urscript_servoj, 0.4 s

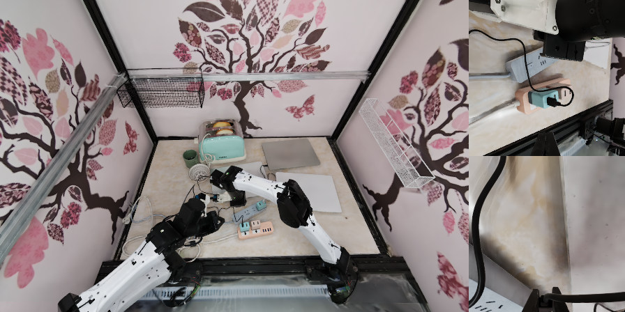R joints 55 140 122 -78 13 -34, 288 42 47, 12 -21 -97, 99 1 12, 13. L joints -40 37 30 -36 14 -58, 150 122 158, 39 -64 -67, 3 -71 70, 0. Camera -125 70 883, 64 0 -77, -1 -100 -1
servoj([0.9639, 2.4394, 2.1288, -1.3620, 0.2307, -0.5953]) # right
rq_move(220) # right
servoj([-0.6954, 0.6418, 0.5228, -0.6295, 0.2441, -1.0128]) # left
rq_move(255) # left

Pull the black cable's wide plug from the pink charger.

servoj([0.9692, 2.5225, 2.1677, -1.3649, 0.2329, -0.5733]) # right
rq_move(255) # right
servoj([-0.7024, 0.6306, 0.5298, -0.6285, 0.2864, -0.9932]) # left
